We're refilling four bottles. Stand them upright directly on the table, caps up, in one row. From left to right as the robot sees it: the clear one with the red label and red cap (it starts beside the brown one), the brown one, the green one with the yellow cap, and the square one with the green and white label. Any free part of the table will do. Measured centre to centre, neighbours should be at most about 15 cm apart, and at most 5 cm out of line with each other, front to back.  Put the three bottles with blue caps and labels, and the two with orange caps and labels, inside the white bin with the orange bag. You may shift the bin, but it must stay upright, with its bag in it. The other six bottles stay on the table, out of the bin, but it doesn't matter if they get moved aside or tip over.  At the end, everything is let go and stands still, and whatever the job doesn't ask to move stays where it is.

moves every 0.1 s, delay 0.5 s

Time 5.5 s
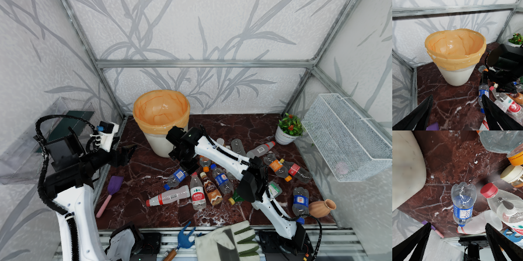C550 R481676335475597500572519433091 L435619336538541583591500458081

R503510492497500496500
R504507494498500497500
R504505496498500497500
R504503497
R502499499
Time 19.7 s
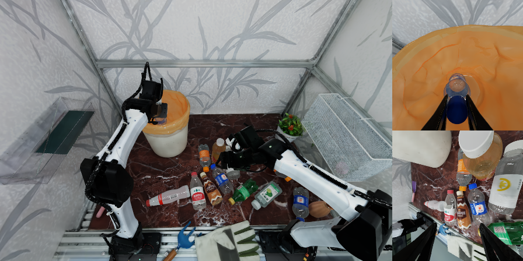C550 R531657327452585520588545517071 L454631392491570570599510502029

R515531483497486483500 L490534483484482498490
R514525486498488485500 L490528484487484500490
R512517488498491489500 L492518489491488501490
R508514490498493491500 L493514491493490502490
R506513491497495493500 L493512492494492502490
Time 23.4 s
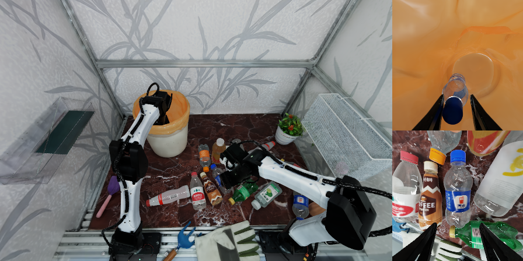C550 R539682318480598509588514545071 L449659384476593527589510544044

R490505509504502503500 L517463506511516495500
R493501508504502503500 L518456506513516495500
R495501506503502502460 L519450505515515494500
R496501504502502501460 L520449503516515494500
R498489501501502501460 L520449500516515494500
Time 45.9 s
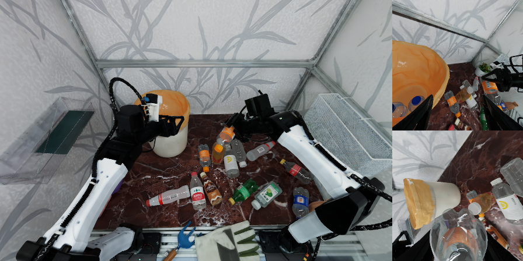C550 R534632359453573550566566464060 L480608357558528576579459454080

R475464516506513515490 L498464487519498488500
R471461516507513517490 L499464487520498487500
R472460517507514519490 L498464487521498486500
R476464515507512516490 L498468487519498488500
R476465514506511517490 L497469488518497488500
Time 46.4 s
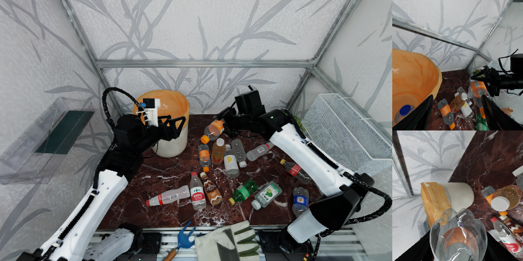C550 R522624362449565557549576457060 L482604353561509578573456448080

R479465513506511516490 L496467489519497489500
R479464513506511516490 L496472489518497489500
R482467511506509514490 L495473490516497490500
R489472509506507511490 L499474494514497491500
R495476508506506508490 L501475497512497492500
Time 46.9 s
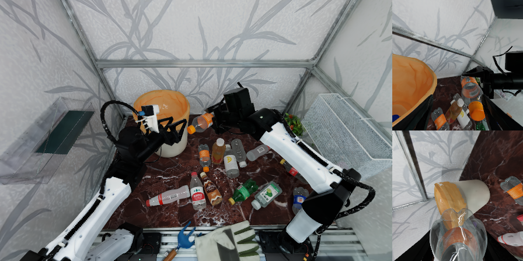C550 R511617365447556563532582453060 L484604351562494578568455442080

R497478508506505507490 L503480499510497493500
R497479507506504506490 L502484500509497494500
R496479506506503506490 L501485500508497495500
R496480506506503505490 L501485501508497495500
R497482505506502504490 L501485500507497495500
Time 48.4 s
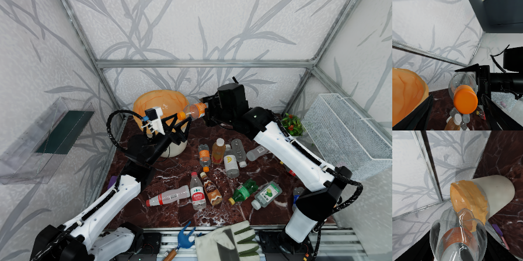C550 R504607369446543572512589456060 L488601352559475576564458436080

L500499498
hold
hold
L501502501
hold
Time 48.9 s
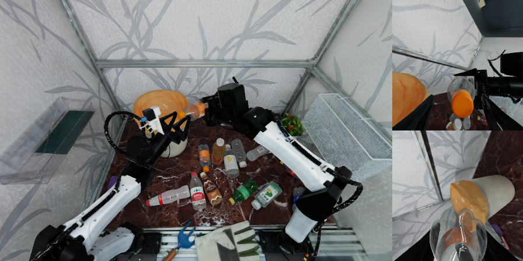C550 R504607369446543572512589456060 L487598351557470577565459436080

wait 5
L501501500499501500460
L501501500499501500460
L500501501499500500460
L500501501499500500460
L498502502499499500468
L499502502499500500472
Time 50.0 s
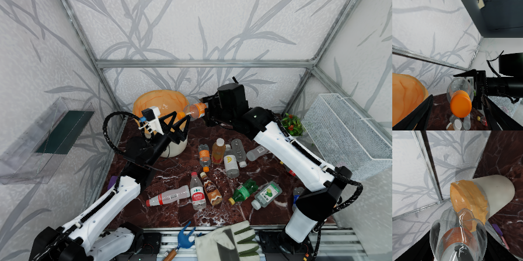C550 R504607369446543572512589456060 L487598351557470577565459436071

L499502502499500500472
L499502501499500500472
R500500500500500500529 L499502502
R500500500500500500529 L499502502
R500500500500500500525 L499502502
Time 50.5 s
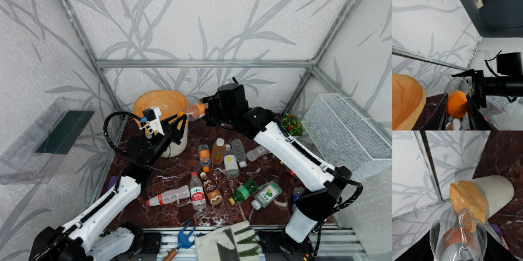C550 R505607369446544572512589455060 L488598350558470576564460435029

hold
L500498499
L500497499
R508493489 L500497499
R516487479 L500497499
R525481468 L500497499
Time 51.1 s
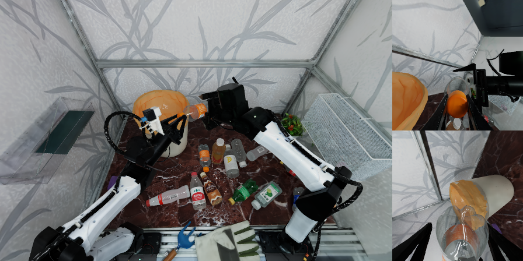C550 R504607369446544572512588455088 L488599351558471576565459436029

R523479472 L500497499
R518481479503498496487 L488496503503495503490
R512491486504496490487 L476495506505489507490
R508508490502494484493 L466495509507485510490
R507513490501493482500 L464495507508483513490
R505517491500492482500 L463496506507482515490
R503523492499491481500 L463498506505482516490
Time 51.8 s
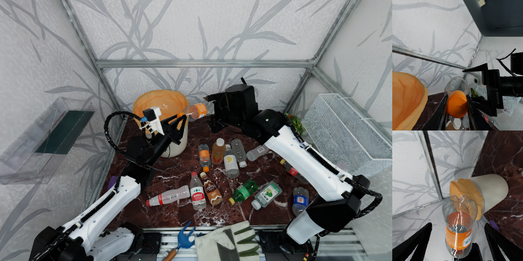C550 R509603362445543572513589456085 L488599351558471577565459436029

R501529494498491481500 L463504507502482517490
R500533495497491480500 L463508508500482518490
R499534495496490480500 L465511508497483518490
R499533495496490481500 L466513509495484518490
R500531494496491482500 L468514511491485518490
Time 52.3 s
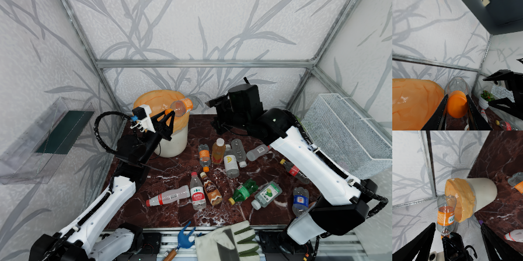C550 R511604358447550569528587459076 L477598355548471583578470445029

R500531494496491482500 L469513512489486517490
R500531494496491483500 L474512516485488515490
R501531495496491483500 L478516519481489514490
R502532495496491483500 L485520523476492512490
R502532496496491483500 L488524522472494511490
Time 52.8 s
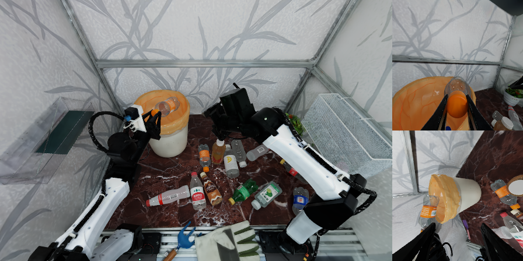C550 R511616355452564560552576461076 L461603360532482593593488465029

R502531496496491483500 L491524520471497510490
R502531497497492483500 L493524518470498510490
R503531497497492482500 L496526517469498509490
R504531496497492482500 L498527516468498508490
R504531497497492482500 L500531515469496508490
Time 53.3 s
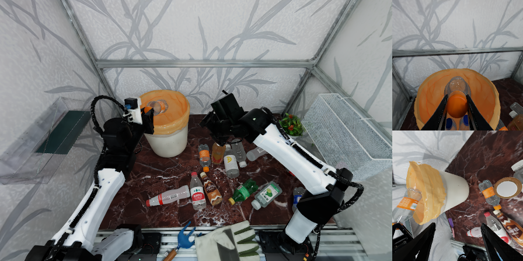C550 R510628352459575551569563464076 L453605367522503598598498478029

R505531497496492483500 L502534515469494508490
R505530497496492483500 L503538515472491508490
R506531497496492483500 L503539515475489508490
R506531497497491482500 L500540513479488507490
R506531497497491482500 L498537512482487507490
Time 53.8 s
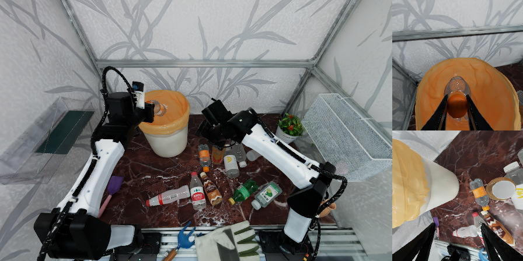C550 R509639350467584543583547471076 L451609379517536592598500482029

R506531497497491482500 L496535511486488505490
R507530497496491482500 L496533512488488504490
R508530497496491482500 L494534510489488502490
R508530497496491482500 L494533510490488501490
R508531497496491482500 L493535506491487500490
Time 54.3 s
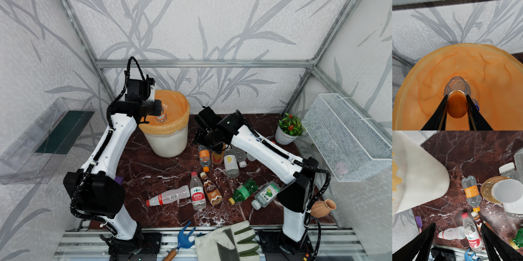C550 R509650349478591536593531479076 L453621390505562579599504490029

R508531497496491482500 L492535505491487499490
R509531498496491482500 L492535502492487498490
R510530498497491482500 L491536501492487498490
R511528499497491482500 L492535498492488499490
R511525499497492484500 L493534497493490500490
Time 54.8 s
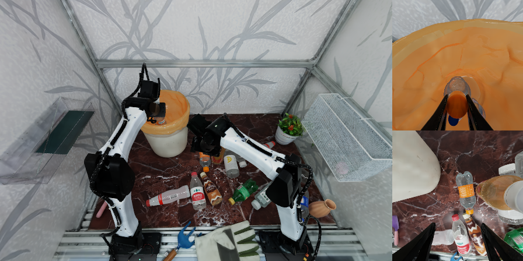C550 R509661347490595530598514490076 L452635396494572569600506503029

R511521500497493486500 L494533495493491500490
R511514499498496489500 L495525495495493501490
R511512500499497491500 L496520496496494501490
R510511500499499492500 L496517497497495501490
R510512500499499493500 L496518497496495502490
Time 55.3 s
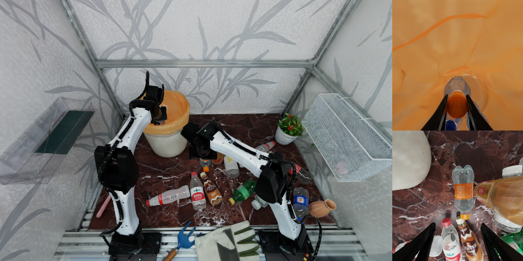C550 R509672347501597526600498501076 L450648398488578561599503516029

R510514500498500493500 L496520496496496502490
R510516500498500493500 L496520496496496502490
R510518500498500493500 L496519495496496502490
R510518501498500493500 L496517496496496502490
R510517501498500493500 L496515497496496502490
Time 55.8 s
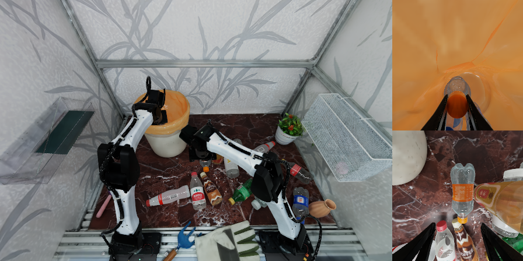C550 R510675347506597525599492506076 L448654397485580558598502522029

R511515500498500493500 L496514496496497502490
R511513500498500494500 L497512496497498503490
R511511500499501494500 L497509496497498503490
R511510500499501494500 L497508496497498503490
R511509500499501494500 L497507496497499502490
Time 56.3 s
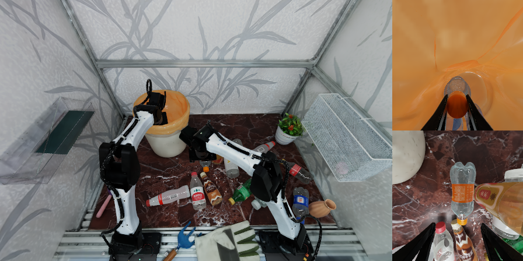C550 R510677347507597525599491507076 L448657397484581556597502525029

R510509499498501495500 L498507496497499502490
R508507499498501496500 L499506496497500502490
R506505498498501497500 L500505496
R504501498 L499504496
R502499499 L500504497
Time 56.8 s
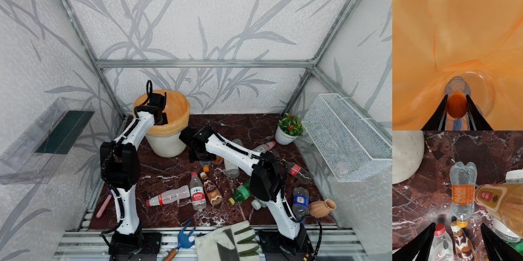C550 R510678348508596525599490508076 L447659397482581555596503527029

L500503498
L500503498
L500502499
L500502499
L501502499
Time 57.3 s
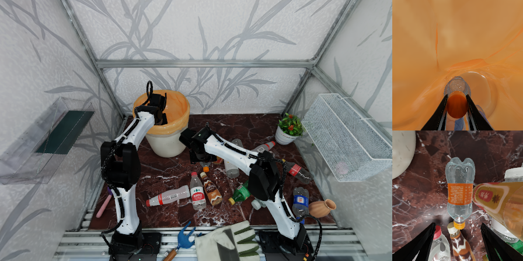C550 R512681347512596524599486508076 L446660397480582554596505528029

R499499501 L501502499
R499499501 L500502499
R498499501 L500502499
R498499501 L500502499
R498499501 L501502499
L500502499
hold
L500502499499500500516
L500502499499500500516
L500502499499500500514
L500497502
L501491504504500499500
L501490504504500499500
R501514504500500501495 L504482501504501499500
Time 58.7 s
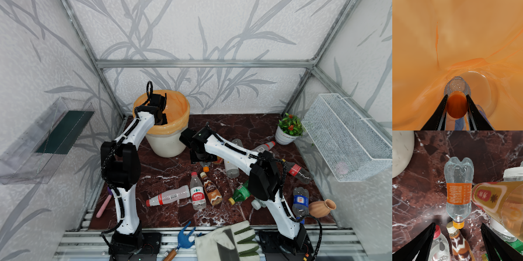C550 R512681347512596524599485508076 L446661396480583553596506528037

R503528508501500501495 L506473498504503499500
R505536509 L507469497504503500500
R506540511 L511455498506508500500
R503539513 L515440500508513501500
R501532511 L514440501509513501500
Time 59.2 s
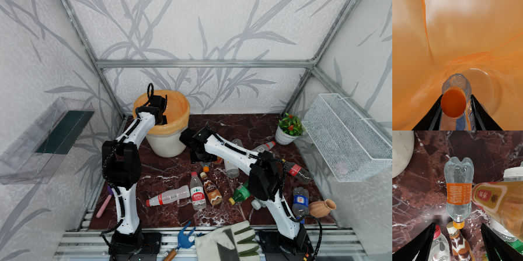C550 R512681347512596524599486508075 L446663395479584550596507528044

R501524507500497501500 L513439498509513501500
R500516505500497501500 L512444494508512501500
R500509501500497500500 L513447490508513501500
R501507499499497500500 L513446488509513501500
R502507497499497499460 L512444485509513501500
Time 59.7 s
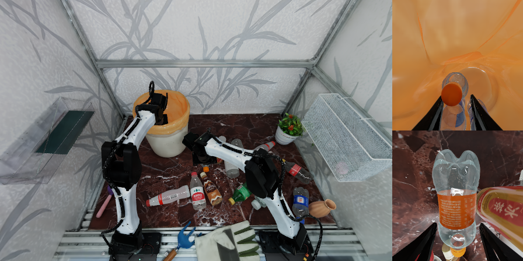C550 R514692351513596524599486505071 L448660395481584550597509522044

R503507496498497499460 L511445484509512500500
R503494495498498499460 L510448481508511498500
R503481493498498498460 L509450479508511497500
R495472497501501503460 L509451475508510495500
R487464502504504508490 L508453473507510493500
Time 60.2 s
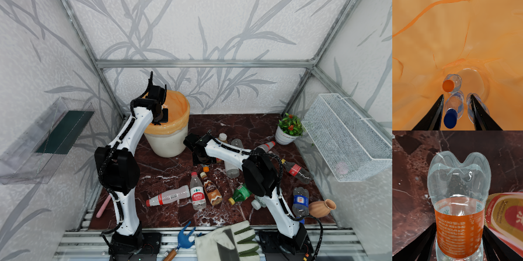C550 R514697353511596526599487506066 L452644393487580559599510507044

R481460506507508512490 L508458470506509492500
R477455507509511515490 L510464469505509491500
R475449506510514518490 L510468470505509491500
R474445504510516520490 L511467472506509491500
R476441504511518521490 L513464476509508492500
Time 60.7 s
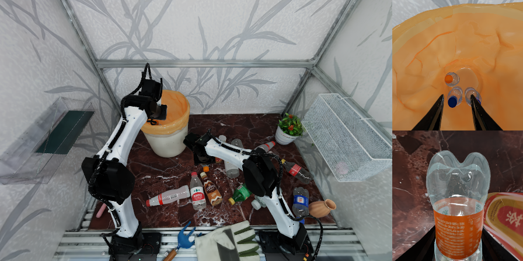C550 R514696353512596525599486506059 L455632388495577564599510497044

R478438504511519522490 L516462479511508493500
R483437503511520522490 L521461484515507493500
R487436502510520522490 L525458489518507492500
R490434501510517521490 L530458493522507490500
R492434500510515520490 L531455497524506488500
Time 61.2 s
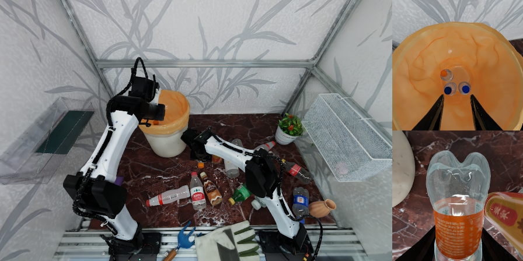C550 R508689356504595530600498493059 L458621378508573567599502487044

R492434500511513520490 L529455499526504485500
R491435499512511519490 L529452501528503483500
R492436499512510519490 L526452500529503481536
R494438498512509518490 L525450499530502480536
R497440498512508518490 L522449496530501479520
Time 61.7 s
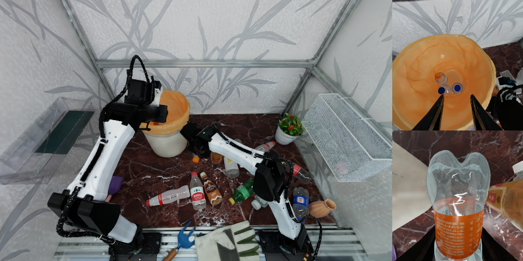C550 R504673357494592539593519469059 L465613372518564575598497479044

R499441498512508518490 L521448493530501479500
R499441497513508519490 L518449489529501478500
R498440498514508519490 L514450487529500477500
R498439497514508520490 L509452483528500476500
R498438498514507521490 L506453481527500475500
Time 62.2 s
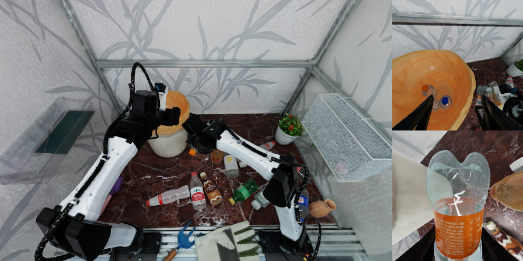C550 R501657357483586549583539461059 L475609370529542586596488473079

R500438498514508522490 L502453477526500473500
R500438498515508523490 L499453475526501472500
R499437498515508523490 L497456471525502472500
R498436497516507524490 L495458469524503472500
R498434498516507526490 L498462466524506473500
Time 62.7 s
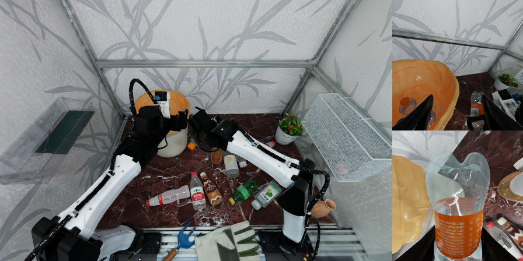C550 R501642356473576559571557459059 L482606366537515592591476468080

R499435499517507526490 L501466464523508473500
R498432499517507528490 L506472464522510476500
R498432499517506528490 L510476465521511479500
R499443498514505523490 L506473472518509484500
R501454497511503517490 L508478476515509487500
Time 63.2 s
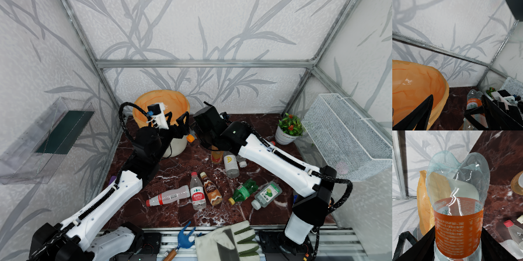C550 R500628356464562570553575461059 L484604359538488592583460461080

R502464496508502512490 L509483479513509490500
R503471495506501508490 L512490479511510492500
R503473494506500507490 L509491483509508494500
R503473494506500507490 L508487490508505495500
R503476494505500506490 L507485495507504495500
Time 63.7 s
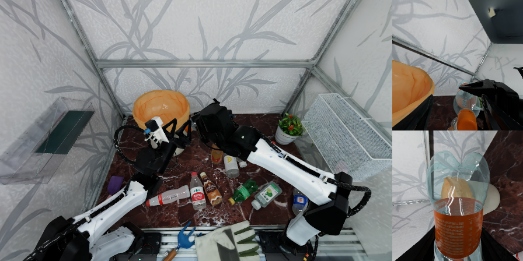C550 R499614357458543579532589468059 L487605350541466585569451447080

R502482497504500504490 L508486498505503496500
R501493499 L507485499505503497500
L507480499506502496500
R499504501 L507478500506502496500
R499505501 L506480500506502496500
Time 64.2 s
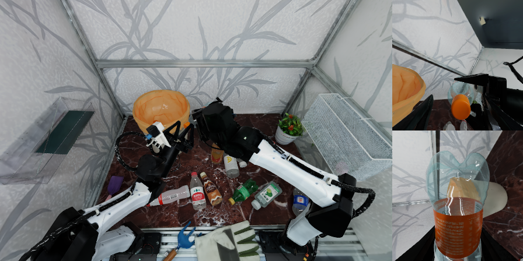C550 R499609357456538581526592472059 L491605347544458579563451439080

R499504500 L503481498506501496500
R499504500 L501481497506501496500
R499504500 L500481496506501497500
R499504500 L500481495505501497500
R499504500 L500481495505501497500
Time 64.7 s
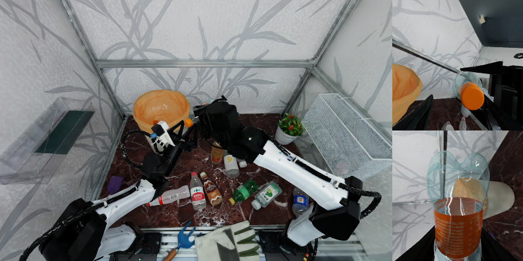C550 R500605356455533583523594475059 L494607349546459579562451438080

R499504500 L500481495505501497500
R499504500 L500483496505501497500
R499504500 L500488496504501498500
R499504500 L500493497
R499504500 L500498498
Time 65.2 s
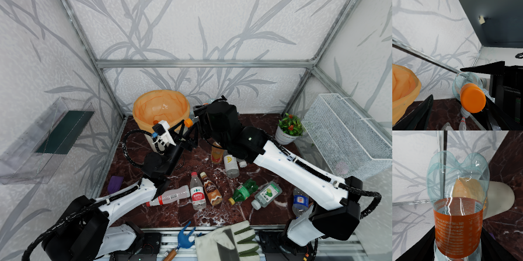C550 R500605356455533583523594475059 L494606349546458579562451438080

R499504500
R499503500
R499503500
R499502500
R499502501
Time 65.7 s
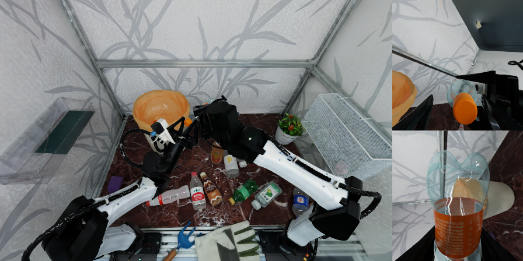C550 R500605356455533583523594475059 L494602348544453577560452436080

R499502501
R499501501
hold
hold
hold
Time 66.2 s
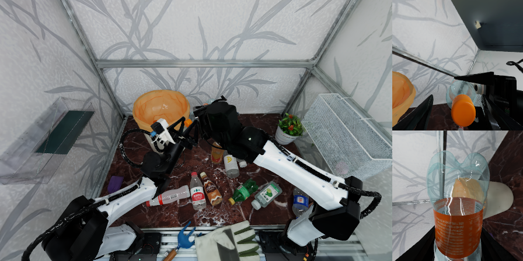C550 R500605356455534583524594474059 L494602348545453576560452435080

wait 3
L499500497499500500469
L498500494499500500469
R501498500 L497501492499500500483
R503493499 L499505495
R503491499 L500510500497500502500
R504491499 L501511502497500502500
R504491499 L502511502497500502500
R504491499 L502511501497500502500
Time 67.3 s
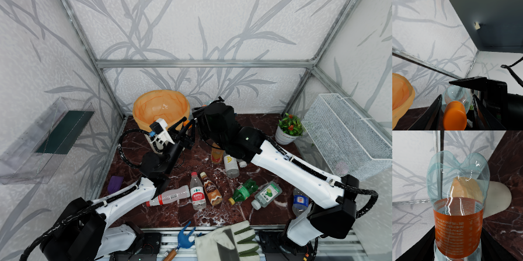C550 R499608356455536582525593473059 L494600347545452575559453435050

R504492499 L501510502497499502500
R503492499 L501509502497499501500
R503492499 L501505501
R502493499 L500503501
R501495499 L499502501
R500497500 L498501502
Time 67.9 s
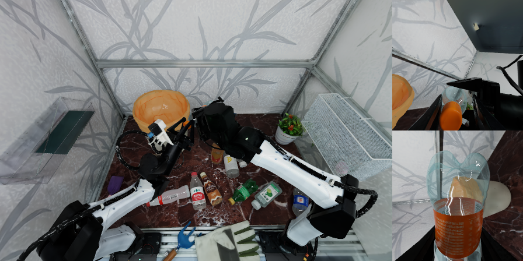C550 R498608356455536582526593473059 L493599346545451575559453434050

L498500501
hold
hold
hold
hold
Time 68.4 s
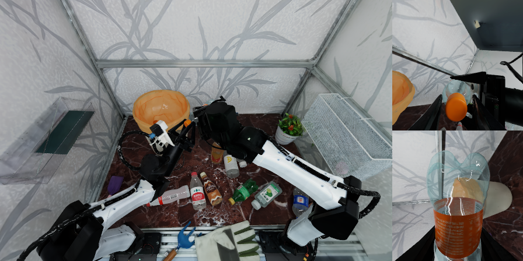C550 R499606356455535582525593474059 L494602346546453576559452435050

L500500500501501500460
L500500500500501500460
L500500500500500500470
L500500500500500500472
L500500500500500500472
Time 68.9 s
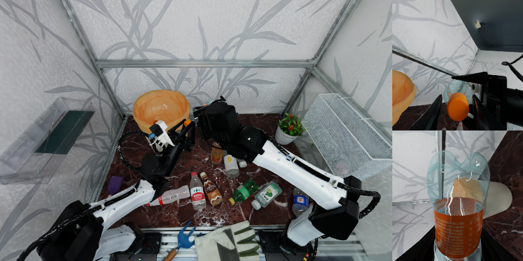C550 R499606356455535582524593474059 L494602346545454576560452436050

L500500501500500500472
R499500500500500501530
R499500500500500501530
R499500500500500501525
R500502500
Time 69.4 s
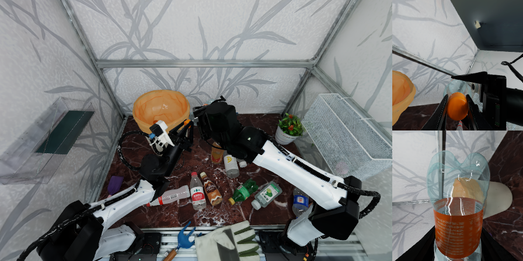C550 R499606356455535582524593474059 L494602346545453576559452435030

R500503500
R500503499
R507499487
R514494475
R519492467
